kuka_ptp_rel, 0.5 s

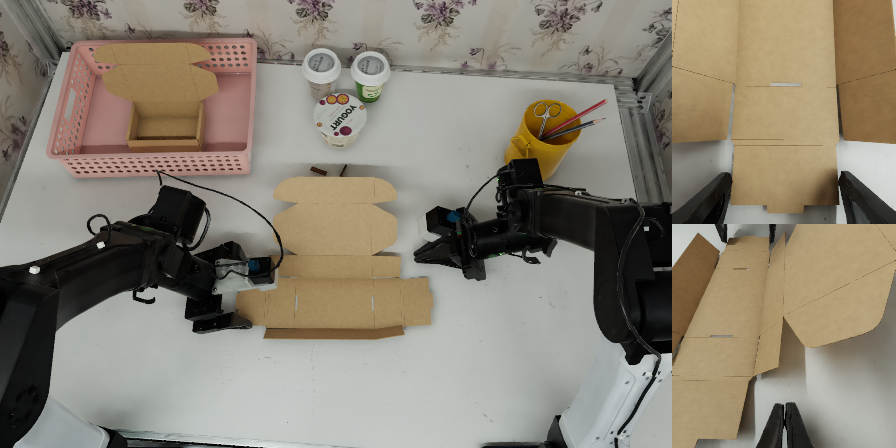R joints 2 116 59 -30 -55 -84, 319 -144 26, -1 83 -56, 100 0 -2, 0. L joints -17 98 46 -29 33 71, 252 137 17, -2 -55 -83, -100 1 2, 76. Camera -24 -2 842, 44 0 -90, -1 -100 0

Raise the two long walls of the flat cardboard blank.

R: PTP_REL {A1 5.35, A2 -1.03, A3 -2.22, A4 8.60, A5 0.66, A6 9.02}
L: GRIP(71.4)
